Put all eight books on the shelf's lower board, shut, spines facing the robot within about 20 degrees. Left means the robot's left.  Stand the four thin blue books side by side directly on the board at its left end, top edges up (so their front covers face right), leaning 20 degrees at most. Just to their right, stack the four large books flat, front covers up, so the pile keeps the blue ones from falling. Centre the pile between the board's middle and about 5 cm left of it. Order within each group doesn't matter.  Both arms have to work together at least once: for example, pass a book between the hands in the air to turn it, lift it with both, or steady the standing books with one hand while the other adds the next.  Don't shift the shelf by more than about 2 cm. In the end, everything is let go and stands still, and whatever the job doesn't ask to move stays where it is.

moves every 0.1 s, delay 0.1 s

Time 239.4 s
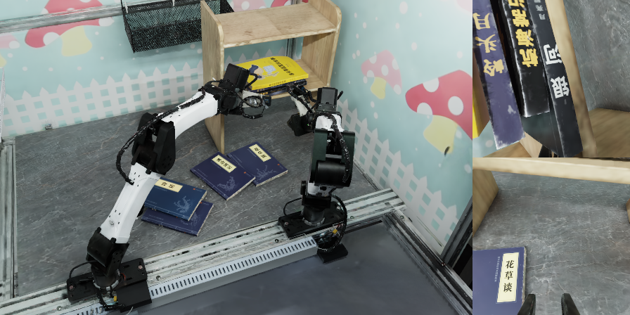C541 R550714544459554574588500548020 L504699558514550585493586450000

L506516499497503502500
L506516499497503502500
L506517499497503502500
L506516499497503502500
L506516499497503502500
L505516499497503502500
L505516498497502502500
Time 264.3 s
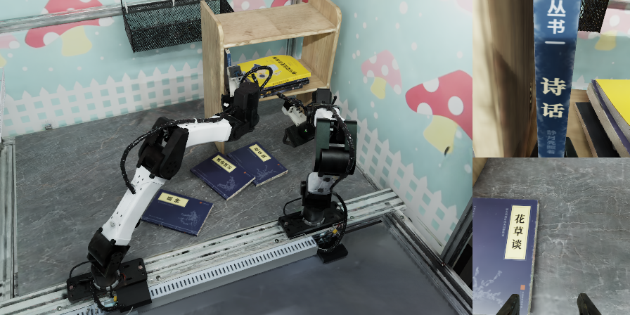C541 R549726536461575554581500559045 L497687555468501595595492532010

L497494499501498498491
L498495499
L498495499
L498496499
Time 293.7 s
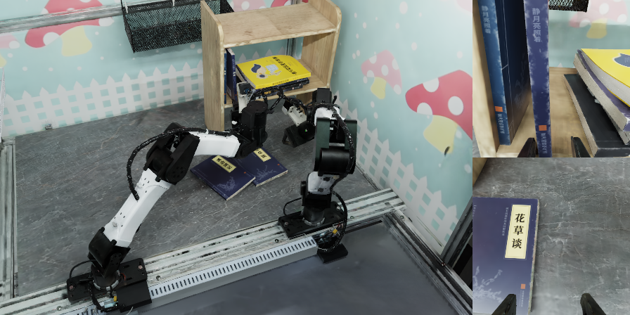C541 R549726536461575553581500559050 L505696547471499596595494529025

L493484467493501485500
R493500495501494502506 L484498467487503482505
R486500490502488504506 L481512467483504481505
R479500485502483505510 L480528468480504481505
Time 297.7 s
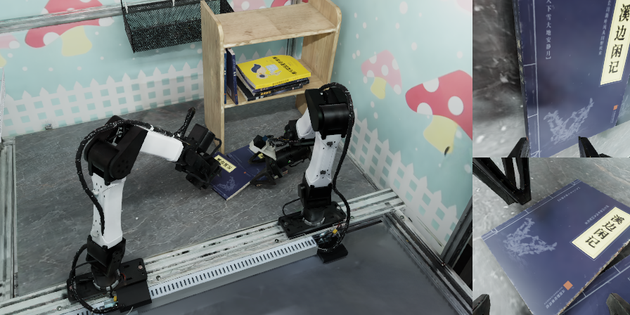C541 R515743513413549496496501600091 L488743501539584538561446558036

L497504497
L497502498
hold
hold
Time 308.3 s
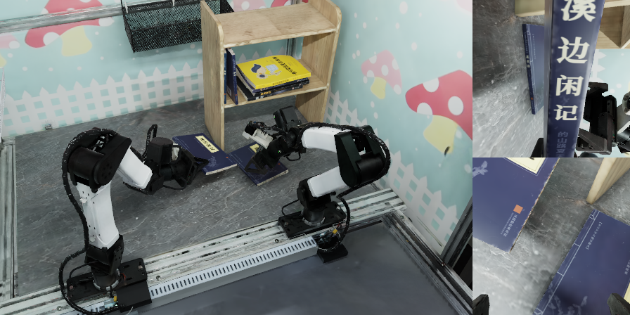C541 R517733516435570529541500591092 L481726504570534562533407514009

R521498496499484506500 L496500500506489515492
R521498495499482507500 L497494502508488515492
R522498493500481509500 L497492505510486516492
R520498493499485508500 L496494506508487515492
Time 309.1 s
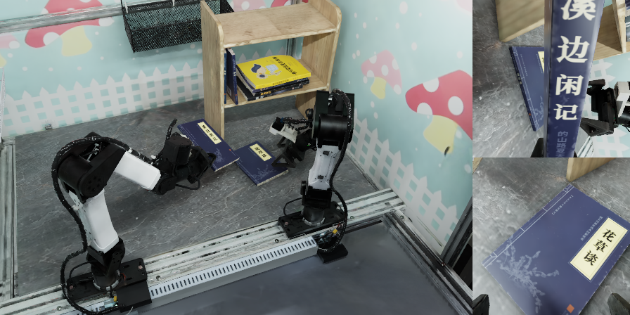C541 R538736527427566519524499597092 L487718502554535577554416500009

R507507486499490510500 L500486508513483518492
R505507487497492510500 L502483510515482520492
R504506487496494510500 L506483509516482521492
R497499485496495509500 L503489511515480523492
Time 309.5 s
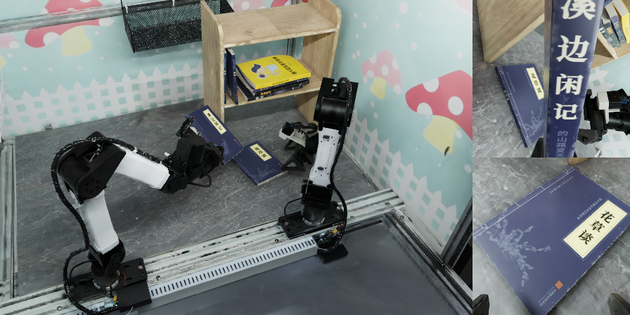C541 R545741528424564515516496599092 L493710503543528586564424492009

R493495484494497509500 L502493511514479524492
R490492482493499509500 L503490510514479524492
R489492483492500509500 L504486510515479524492
R489492483491501509500 L505483511515479523492
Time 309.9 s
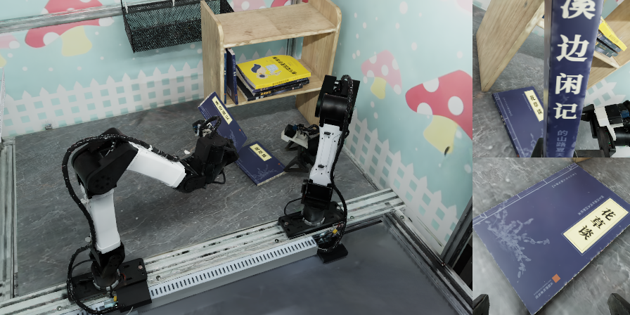C541 R546742528424563514512493599092 L499704504528520594579439490009

R490493483491501509500 L506483511515479524492
R491494484491501508500 L507483511514479524492
R492496485491501506500 L508483510513479524492
R494498487492501504500 L509484511512479524492
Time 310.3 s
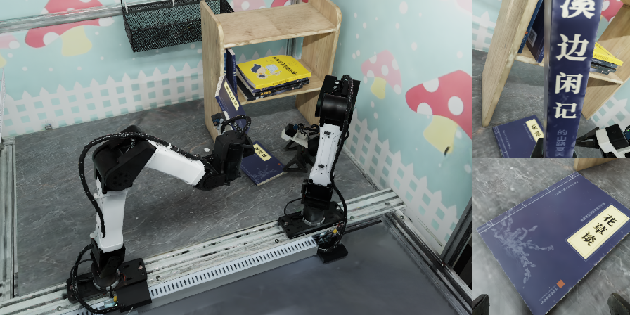C541 R545741527421560513513496599092 L506695507512507599590457492009

R496499490494500502500 L510486511511480525492
R497500493496500501500 L510489513510480525492
R498501496 L510492514509480526492
R499501498 L507497518508480526492
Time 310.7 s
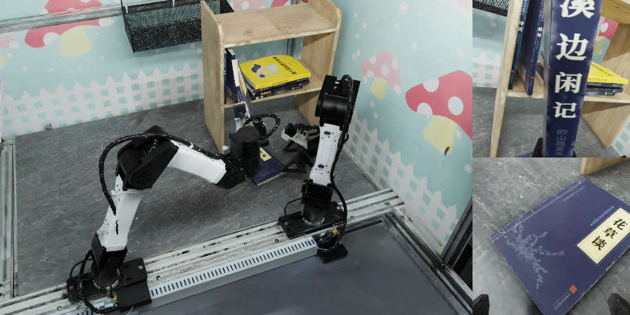C541 R543740524419558510513501599092 L512686512496493600597476502009

L505502520507481526492
L500509521503484520492
L495514522499486514492
L492516523497489510492
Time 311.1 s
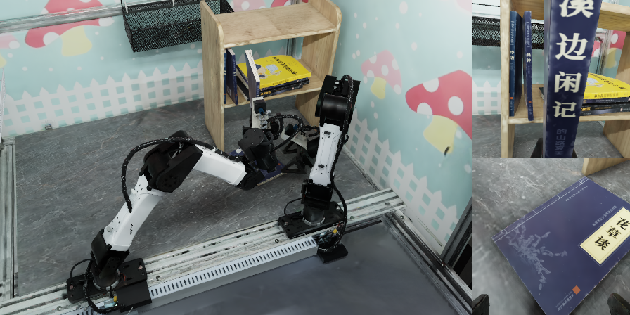C541 R543741524419558510513502599092 L516683517484481597599492515009

L494519523496491507492
L497526521496493507492
L501532519495494507492
L502540516494495507492
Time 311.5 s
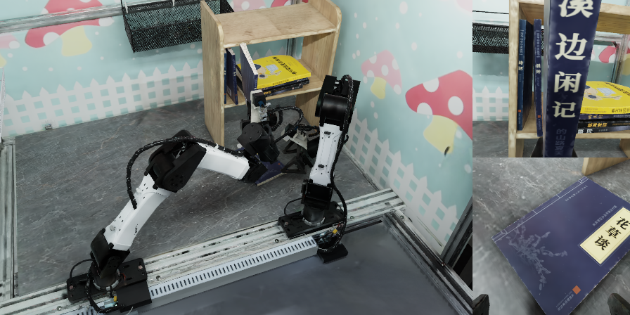C541 R543741524419558510513502599092 L513681523476480595597493523009

L503543513494496507492
L502540511494497506492
L501537510494497505492
L500527512492497504492
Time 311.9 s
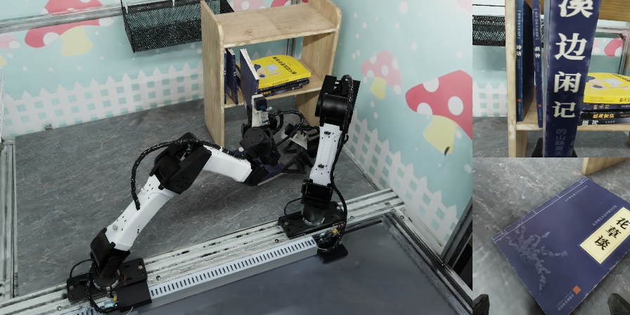C541 R543741524419558510513502599092 L514687525473481594596495526009

L500521514491497502492
L499516518488496501492
L497511521486495500492
L494505526485494498492
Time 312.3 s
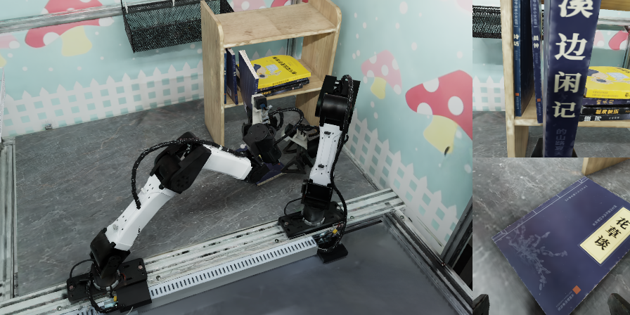C541 R543741524419558510513502599092 L514689528471486595596495528009

L490498529485493497492
L485496533487492497492
L482501534488492498492
L480506536491492498491
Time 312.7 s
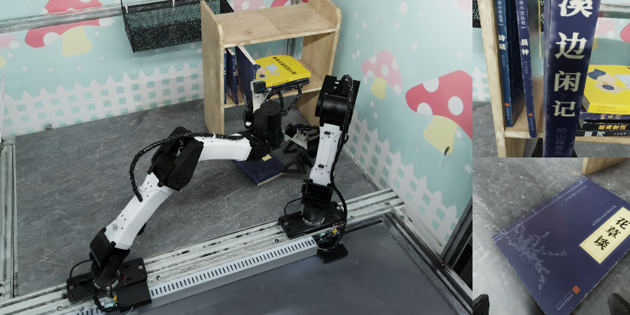C541 R543741524419558510513502599092 L513686537466497594594494534009

L480510539495493497492
L482511531497494498492
L481511525498496499492
L483511519498498499492
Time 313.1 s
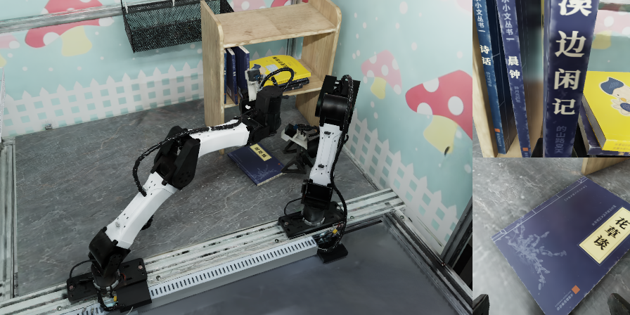C541 R543741524419558510513502599092 L509685547461502592592492539009

L485511516
L486512514499501499492
L487512511
L489512508498502500492
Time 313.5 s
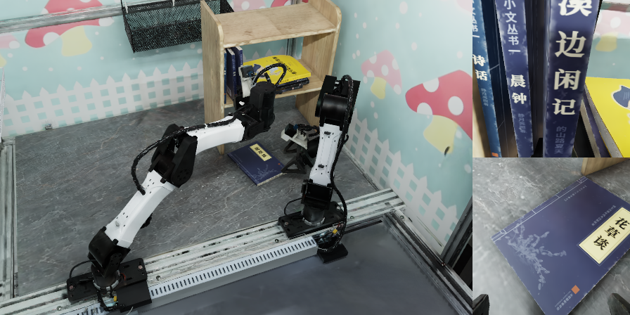C541 R543741524419558510513502599092 L505686552462502592592491538009

L489508506498502499492
L489502503
L488499503
L487501504500500499492
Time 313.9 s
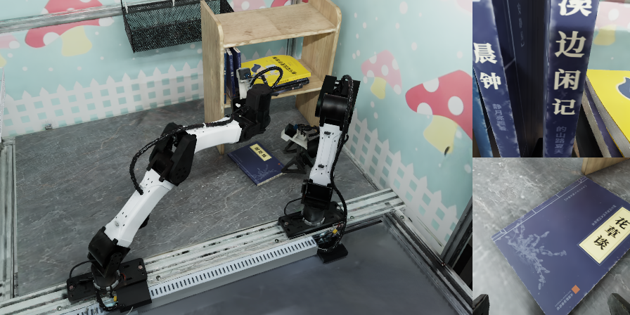C541 R543741524419558510513502599092 L504689554465503594593492535009

L488503504
L489504502
L490502501
L491502499
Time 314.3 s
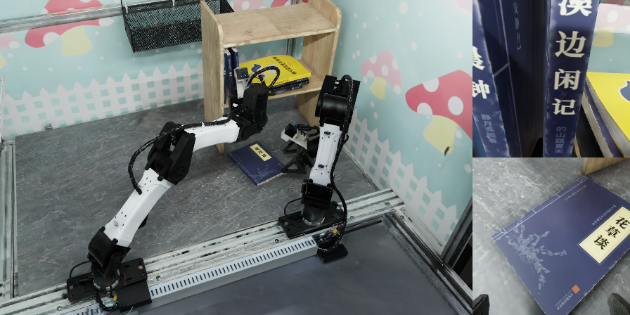C541 R543741524419558510513502599092 L503689556466502594594490534009

L491501499
L491501499
L491501500
L493501500
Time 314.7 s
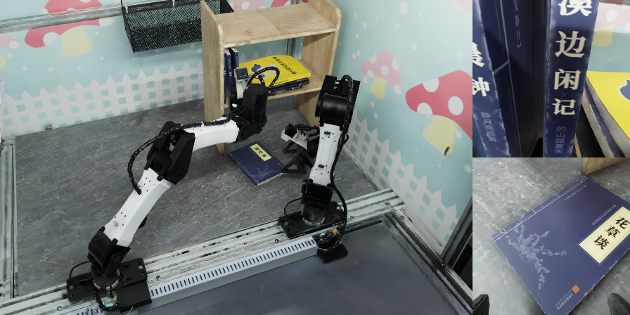C541 R543741524419558510513502599092 L502689556467503594594490533009

L493501500
L495502500
L496503500
L496503500
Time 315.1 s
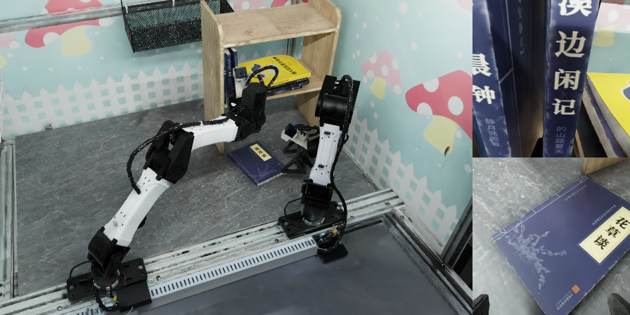C541 R543741524419558510513502599092 L502689556467503594594491533009

L497502500
L497502500
L497502500
L498501500
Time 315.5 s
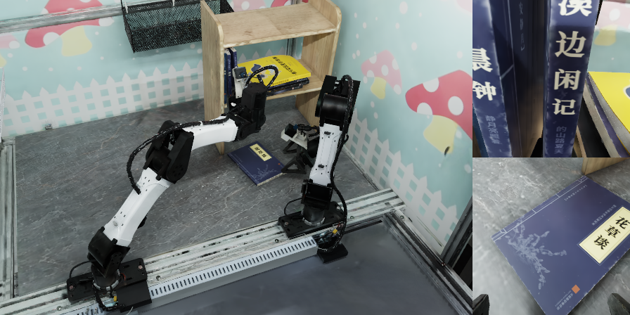C541 R543741524419558510513502599092 L501689556466503594594491534009

hold
hold
hold
L500503499
L500506500
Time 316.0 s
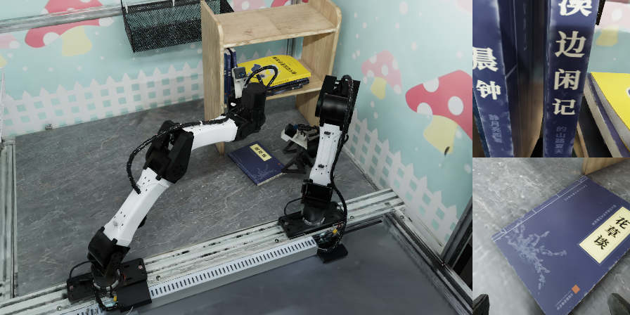C541 R543741524419558510513502599092 L501689556466503594593491535009

L501507500500500500514
L501508500500500500506
L503507501500500500511
L503507502
